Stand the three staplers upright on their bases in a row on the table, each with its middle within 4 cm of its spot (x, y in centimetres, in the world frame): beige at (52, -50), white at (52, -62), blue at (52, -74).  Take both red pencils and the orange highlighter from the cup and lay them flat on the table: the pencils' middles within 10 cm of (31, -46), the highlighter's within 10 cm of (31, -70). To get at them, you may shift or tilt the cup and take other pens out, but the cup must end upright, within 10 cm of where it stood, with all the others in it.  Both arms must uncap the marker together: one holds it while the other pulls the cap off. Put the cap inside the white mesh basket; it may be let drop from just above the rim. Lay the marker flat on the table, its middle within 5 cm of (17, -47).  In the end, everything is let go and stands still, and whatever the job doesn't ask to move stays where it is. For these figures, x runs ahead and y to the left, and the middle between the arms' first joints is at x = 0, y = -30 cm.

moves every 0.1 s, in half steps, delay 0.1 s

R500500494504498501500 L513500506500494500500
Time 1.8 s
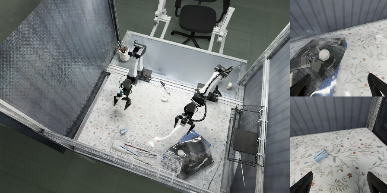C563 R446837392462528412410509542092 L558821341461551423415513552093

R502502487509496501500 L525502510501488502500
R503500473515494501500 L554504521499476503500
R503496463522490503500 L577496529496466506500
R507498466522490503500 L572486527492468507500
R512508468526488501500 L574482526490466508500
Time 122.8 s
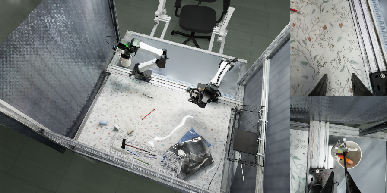C563 R452815503463584540526468591021 L585838413450583527548501587038

R530516495524498506500
R523530511527502509500
R517532524528506511500
R511528530528510513500
R504512528522510513500
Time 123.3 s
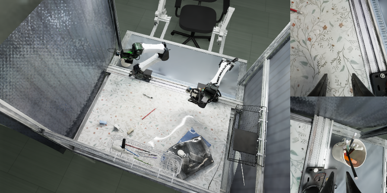C563 R456822499457579545517458589021 L585838413450583527548501587038

R501506527519510512500
R500504528516510513500
R497506522515508512500
R494504519513506512500
R492502518513504512500
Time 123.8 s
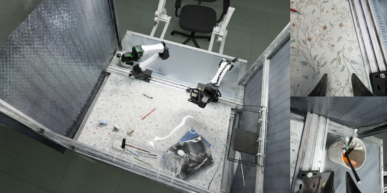C563 R456827501457574551520452586021 L585838413450583527548501587038

R492502518513504512500
R491500516513502512500
R493494515512502510500
R494490513510502509500
R493486511509502507500
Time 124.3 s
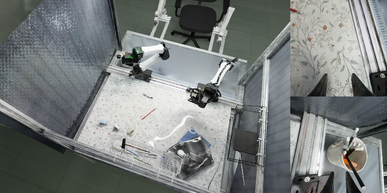C563 R456829503456572554522450584021 L585838413450583527548501587038

R495488510509502507500
R495488510509502507500
R495488510508502505500
R497492510506502504500
R498494507
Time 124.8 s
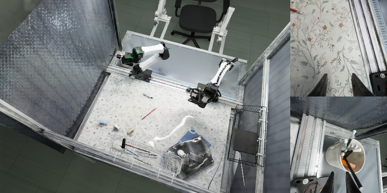C563 R455828503454569556523449583021 L585838413450583527548501587038

R499496504
hold
hold
hold
hold
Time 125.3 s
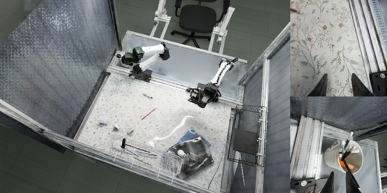C563 R455828504454568557524448582021 L585838413450583527548501587038

R498502501
R496504501
R493510505
R488514507
R480520509
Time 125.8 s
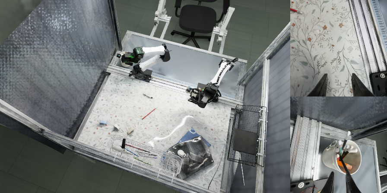C563 R455828506455567559526446580021 L585838413450583527548501587038

R472520506496490501500
R469514496496486501500
R465510492496482501500
R468508493495484504500
R471512498495488504500
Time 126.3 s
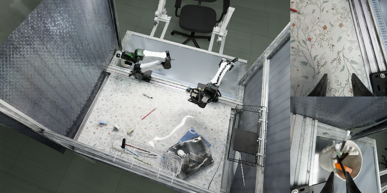C563 R454832509457567561527445579021 L585838413450583527548501587038

R475510496495488504500
R472506493495488504500
R473506495493488505500
R475506494493490505500
R478506493495492504500
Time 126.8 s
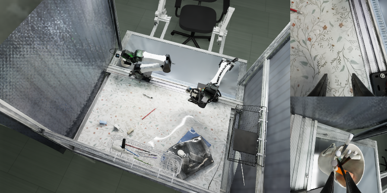C563 R452834511457567560526445579021 L585838413450583527548501587038

R479502489495490504500
R483502489495492504500
R485502488495492504500
R485504488494492502500
R488502490494494502500
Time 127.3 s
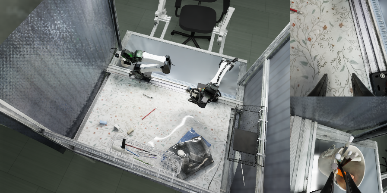C563 R451834511456567560526446580021 L585838413450583527548501587038

R491502493496496501495
R494500496498496501495
R497500499498498501494
R500500500500500500494
R502500499500500500494
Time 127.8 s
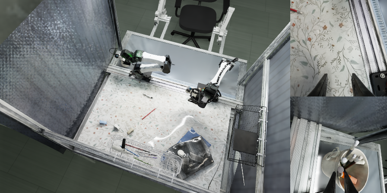C563 R449834510453568557523448582014 L585838413450583527548501587038

R503498501500502500495
R503498503502502499495
R503498503502502499495
R503500501500502500495
hold
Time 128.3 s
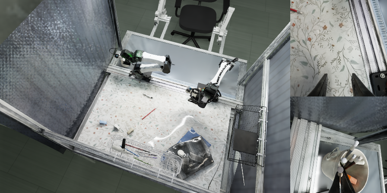C563 R449834510453568557523448582004 L585838413450583527548501587038

hold
hold
R503500501500502500507
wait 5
R501492497
R502484493500498500500
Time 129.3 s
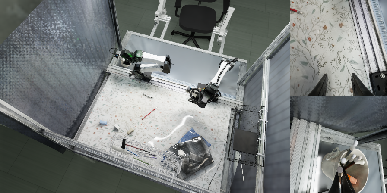C563 R449834510453567557524448582004 L585838413450583527548501587038

R499462485497498503500
R495442481495496508500
R493424475493496511500
R492420473491498512500
R493412470493498509500
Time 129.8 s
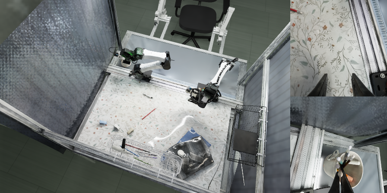C563 R448825506448567553522451584004 L585838413450583527548501587038

R493406470494502507500
R493396475501500504500
R496392482507500502500
R495386487513494500500
R493380488519488499500
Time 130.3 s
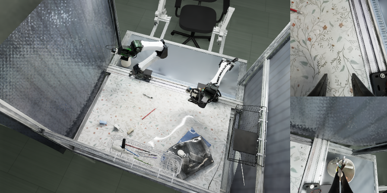C563 R444804498441566547517453587004 L585838413450583527548501587038

R482398468513480495500
R473422450505476492500
R475474437494480485500
R479512431487486481500
R487536430480488480500
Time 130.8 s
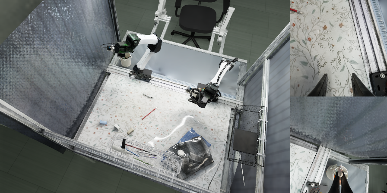C563 R438787488436565540503450587004 L585838413450583527548501587038

R500550430475492477500
R508556429473496478500
R514564427471498474500
R514558446477500479500
R521558446478502476500
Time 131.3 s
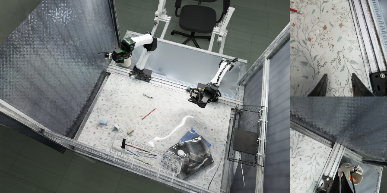C563 R436795475443577528492461592004 L585838413450583527548501587038

R526560437478502474500
R529562428475502473500
R526552444480504475500
R529548440482506475500
R532546431481506473500
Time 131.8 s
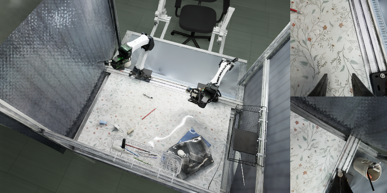C563 R439805464455587521488471595004 L585838413450583527548501587038

R537550420482504468500
R530540438486506473500
R535538438485508471500
R542536434485508469500
R546538421483506466500
